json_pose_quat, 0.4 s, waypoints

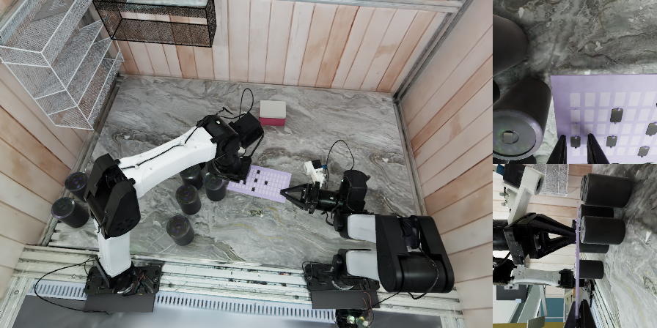R 209 -146 123, 26 96 -9, 7 -11 -99, 1. L 257 -5 125, 7 -11 -99, -30 -95 9, 18. Camera -120 -24 871, 49 -2 -87, -2 -100 1
{"right": {"position": [0.209, -0.146, 0.123], "rotation": [0.665, -0.735, 0.061, -0.119], "gripper": 0.001}, "left": {"position": [0.257, -0.005, 0.125], "rotation": [0.051, 0.986, -0.150, 0.044], "gripper": 0.018}}

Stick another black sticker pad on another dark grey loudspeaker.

{"right": {"rotation": [0.665, -0.735, 0.062, -0.118], "gripper": 0.000}, "left": {"position": [0.256, -0.004, 0.124], "rotation": [0.047, 0.987, -0.147, 0.044], "gripper": 0.000}}
